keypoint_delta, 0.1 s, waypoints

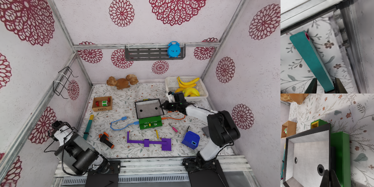R 156 774 514, -64 64 42, 74 66 12, 2. L -442 815 249, -12 99 4, -92 -12 37, 29. Camera 881, -1 77 64, 100 2 0

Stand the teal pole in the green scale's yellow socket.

R500500499503504501496498500 L496505466529507478528495509
